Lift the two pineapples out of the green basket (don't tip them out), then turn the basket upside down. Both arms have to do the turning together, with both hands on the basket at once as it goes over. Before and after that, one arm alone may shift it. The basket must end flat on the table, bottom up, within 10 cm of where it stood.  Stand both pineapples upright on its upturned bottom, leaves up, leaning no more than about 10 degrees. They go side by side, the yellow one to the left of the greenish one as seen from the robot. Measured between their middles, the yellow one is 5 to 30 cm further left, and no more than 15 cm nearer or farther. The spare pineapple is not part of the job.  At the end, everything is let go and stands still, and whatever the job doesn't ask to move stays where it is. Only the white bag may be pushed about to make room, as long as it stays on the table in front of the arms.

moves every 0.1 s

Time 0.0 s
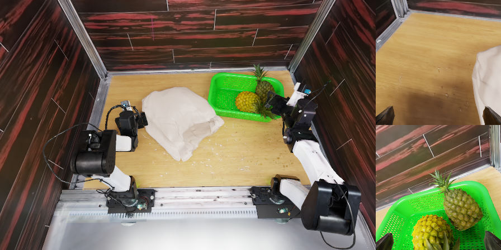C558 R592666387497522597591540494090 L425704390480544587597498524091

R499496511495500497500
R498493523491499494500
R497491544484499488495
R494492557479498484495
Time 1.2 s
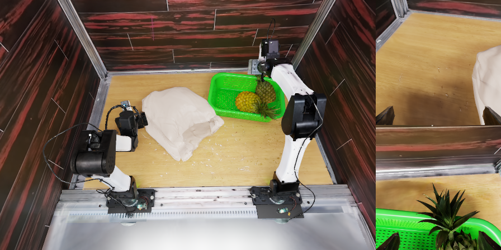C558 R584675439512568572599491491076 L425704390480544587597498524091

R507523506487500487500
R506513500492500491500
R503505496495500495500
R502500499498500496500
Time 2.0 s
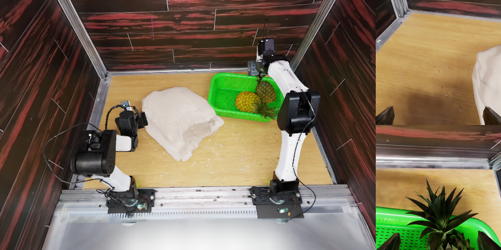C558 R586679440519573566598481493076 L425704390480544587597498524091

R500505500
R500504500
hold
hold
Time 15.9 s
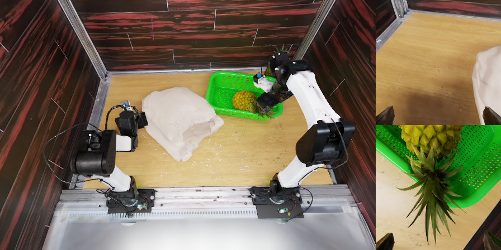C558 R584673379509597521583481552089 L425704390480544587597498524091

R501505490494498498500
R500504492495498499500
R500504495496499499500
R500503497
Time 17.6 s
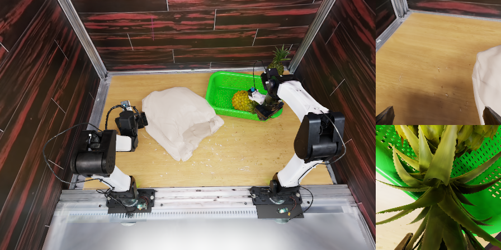C558 R585693379511598514581483556045 L425704390480544587597498524091

R502499508503501501460
R501500506502501501460
R501500505502501501479
R502499505502502501490
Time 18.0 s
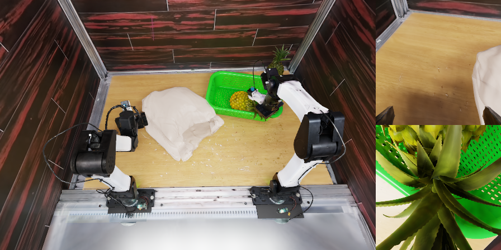C558 R585693379510598514581483556009 L425704390480544587597498524091

R502499505502501501491
R501499504502501501491
R500499504502501500491
R499489503
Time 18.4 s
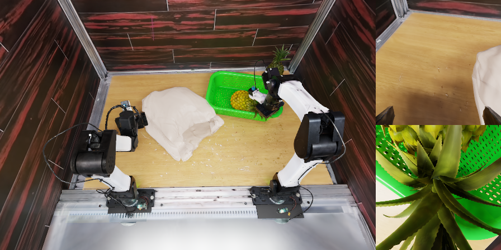C558 R585693380510598515582483555009 L425704390480544587597498524091

R499479502
R499463501
R499450500
R500451497
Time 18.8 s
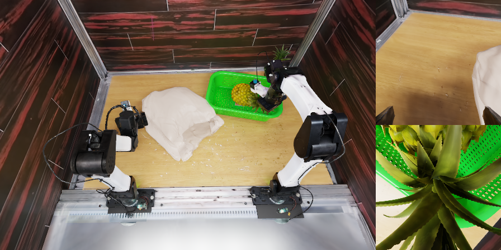C558 R585682383509598519582481554009 L425704390480544587597498524091

R500458492
R500477488495500500491
R500490487494500499491
R500497488495500500491
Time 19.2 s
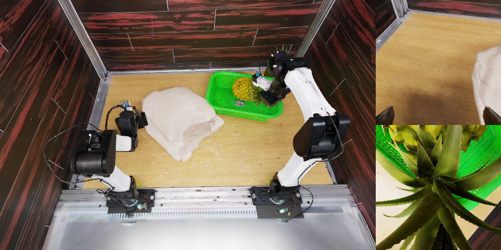C558 R585675382510598518582482555009 L425704390480544587597498524091

R500498492497500500491
R500496495
R500495497
R500495497
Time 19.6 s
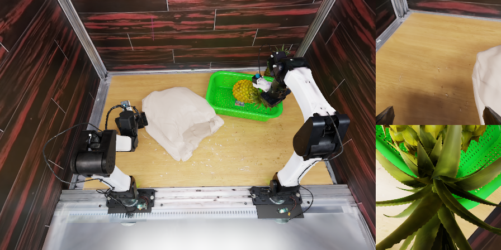C558 R585675381510598516582483555009 L425704390480544587597498524091

R500495499
R500497500
R500498500
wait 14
R504487498501498497491
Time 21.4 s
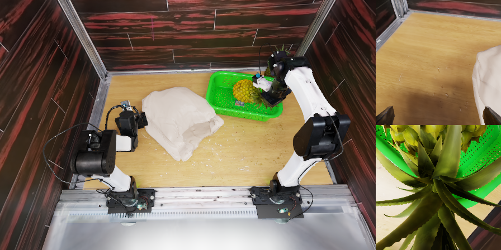C558 R585674381510598516582483555009 L425704390480544587597498524091

R508476495501496495491
R523464485501490486491
R538459475501485478491
R554459463498482469491
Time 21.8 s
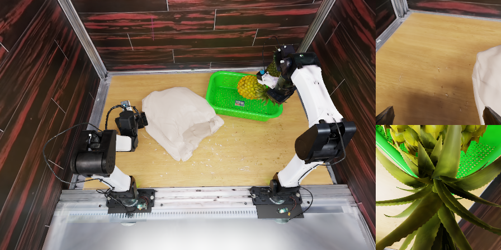C558 R592663378519595523574471560009 L425704390480544587597498524091

R563458459497481464491
R568461458493484461491
R570466458489486460491
R571472464482487459491
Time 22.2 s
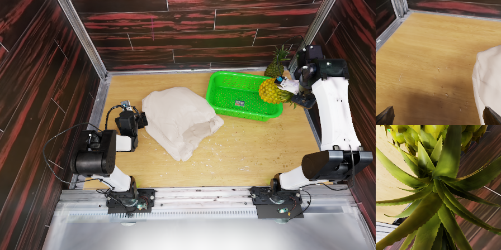C558 R611648365547584528551448568009 L425704390480544587597498524091

R571476469477488459491
R561488483470486463491
R552500493464484468491
R538516503460483474491
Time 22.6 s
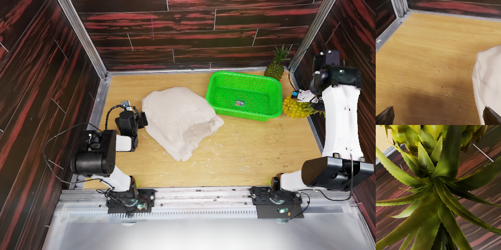C558 R627643357568571519528451583009 L425704390480544587597498524091

R530528508457482479491
R521541511458484483491
R516548510460485486491
R511546507470489489491
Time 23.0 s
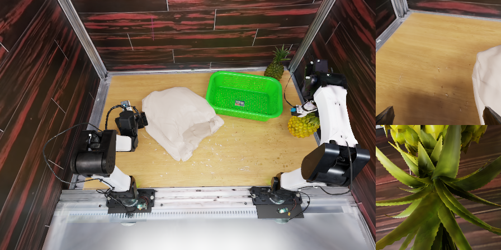C558 R634654359576565505508483598009 L425704390480544587597498524091

R508540505479493492491
R506530505487496493492
R505525505492498494492
R504522504493498495491
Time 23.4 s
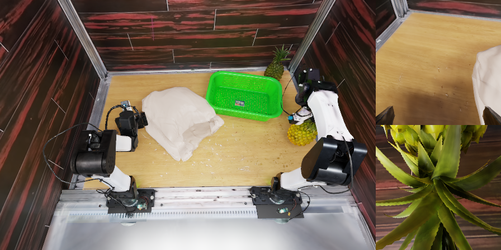C558 R635664359578562502502495600009 L425704390480544587597498524091

R503519502493499496491
R502514501493499496491
R502510500493499496491
R502509499492499496540
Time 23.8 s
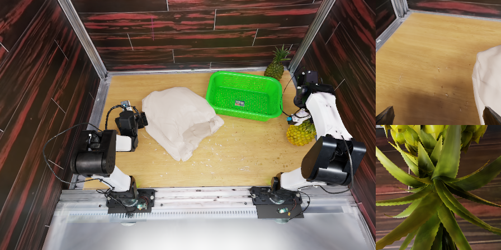C558 R635667360579562503501494600009 L425704390480544587597498524091

R502508498492499496540
R502508497492499496540
R501509497491499497540
R500509497492499498536
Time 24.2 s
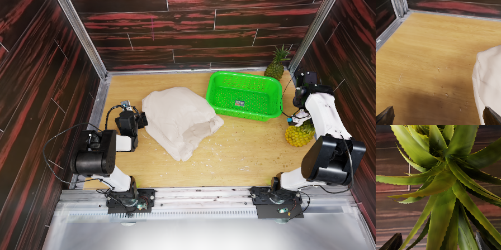C558 R636667360580559502501496600080 L425704390480544587597498524091

R500507499494500499517
R499505498496500500500
R499502498
R499501498
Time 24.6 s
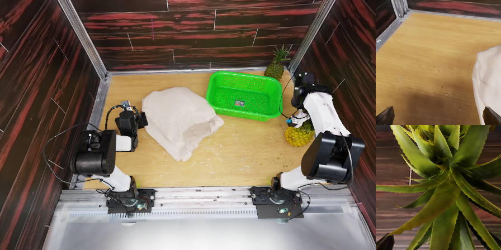C558 R636669360581559500500500600089 L425704390480544587597498524091

R500501498
hold
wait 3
R488492500
R476483500
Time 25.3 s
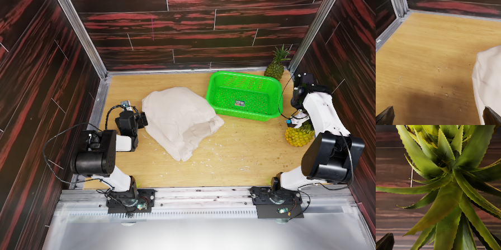C558 R634669360581559500500501600089 L425704390480544587597498524091

R463478502507503504500
R458477501513507507500
R460488498521514514495
R461500496526518521495
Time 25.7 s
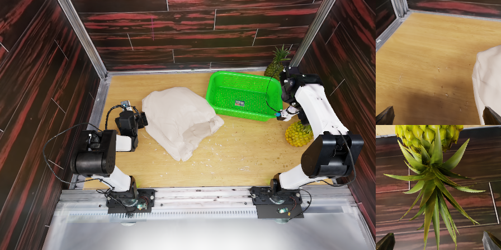C558 R622662362577564506503488599086 L425704390480544587597498524091

R464509497530521526494
R462511501533523528500
R461509504536524529500
R460507506537525530500
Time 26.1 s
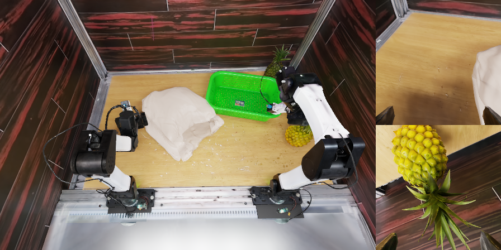C558 R612666362563577511527465590082 L425704390480544587597498524091

R460508508536526530500
R459510511535526531500
R459512514534527531494
R460511516534528532494
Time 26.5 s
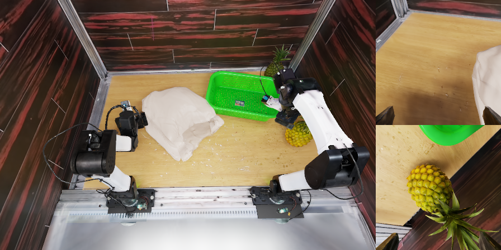C558 R602670362547586522556452567077 L425704390480544587597498524091

R461510518535529532494
R461508520535530532500
R461508522535530532500
R462507524535530533500
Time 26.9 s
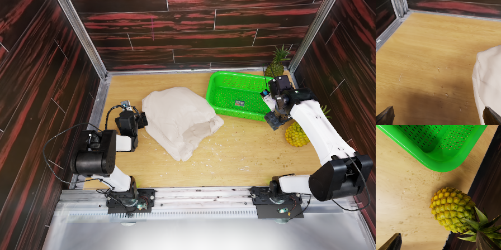C558 R593676363533588534582455536073 L425704390480544587597498524091

R463506525535530534495
R464504526535530535495
R464502527536529536495
R464501527536529537500
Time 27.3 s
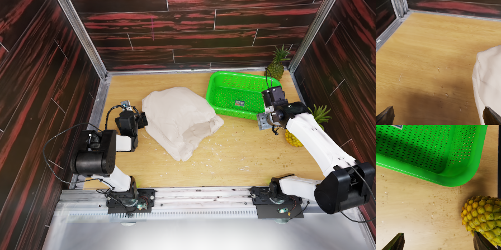C558 R584683365523584549596473501067 L425704390480544587597498524091

R465498528535528538500
R465495529536527539500
R467492529535527540495
R468490528535527540495
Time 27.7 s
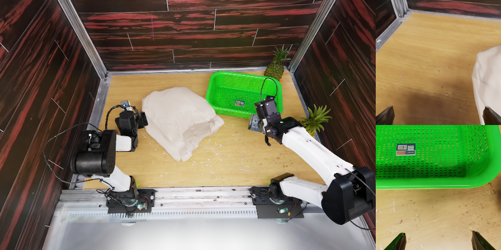C558 R575690368513576564597505474063 L425704390480544587597498524091

R472485529535528541495
R473483528535528541500
R476480528535528542500
R478478527534528543500
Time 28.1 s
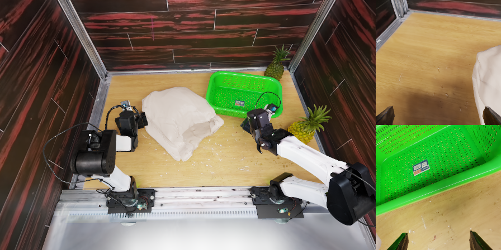C558 R569694371510564576584536459060 L425704390480544587597498524091

R480478525533529543495
R482479523532529543495
R483480520531528544495
R487480518531528545500
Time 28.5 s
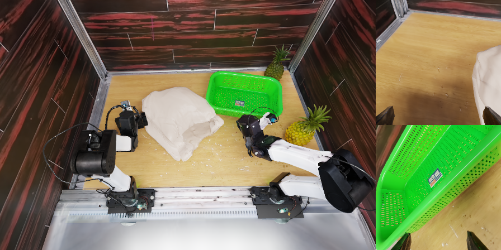C558 R563696375512548587551572453054 L425704390480544587597498524091

R489481515531526544500
R491482512530525543500
R494485511527521538494
R496486511524518533494
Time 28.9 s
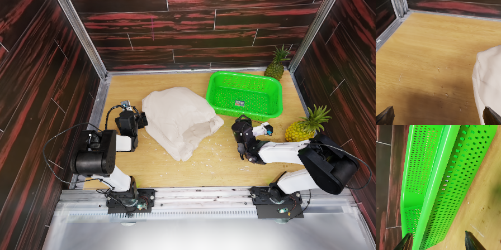C558 R560698377519535592516591462049 L425704390480544587597498524091

R498484510519512525500
R497482508515507518500
R497481506512504513500
R497485504508502509500
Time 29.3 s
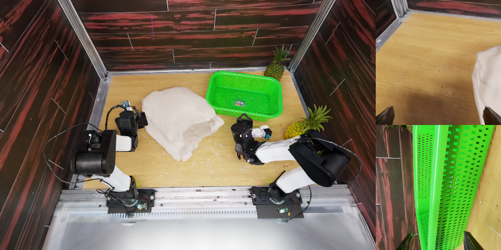C558 R560696378522529593501596471048 L425704390480544587597498524091

R497489503506501506500
R497491503505501505500
R497492502504500504500
R498495502503500502500
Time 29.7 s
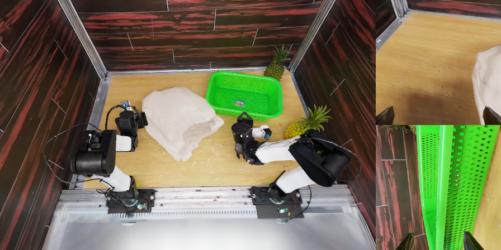C558 R560694379522526594497597474048 L425704390480544587597498524091

R498498501
hold
hold
hold
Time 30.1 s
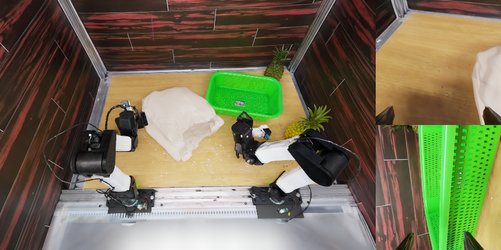C558 R559693379522524595495597476048 L425704390480544587597498524091

hold
R503504508
R505507517499499499500
R506508524
R503503530
